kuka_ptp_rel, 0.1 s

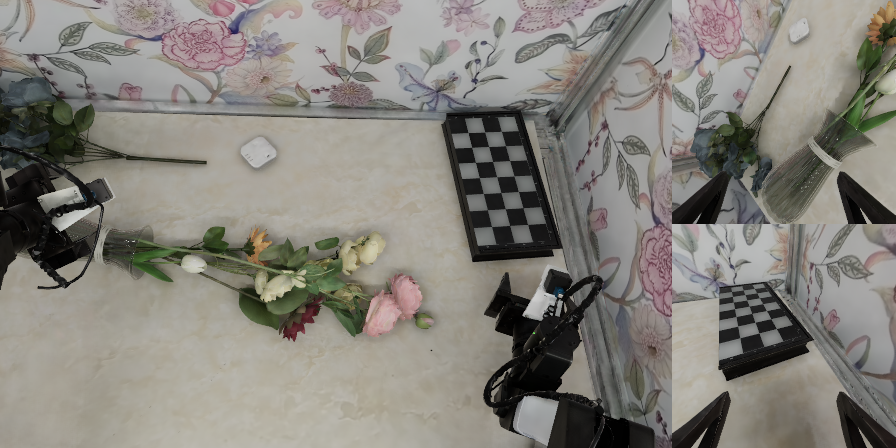R joints -19 89 15 54 0 -1, 346 -422 82, 90 -31 -32, -32 -95 2, 95. L joints 8 89 73 -32 20 69, 424 310 196, 66 -25 -70, -73 -44 -53, 95. Camera 1 -12 989, 45 -8 -89, -2 -100 8

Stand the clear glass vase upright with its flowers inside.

R: PTP_REL {A1 -0.52, A2 0.02, A3 0.02, A4 0.00, A5 -0.19, A6 -0.06}
L: PTP_REL {A1 -1.13, A2 3.97, A3 5.42, A4 -5.28, A5 -2.25, A6 3.69}
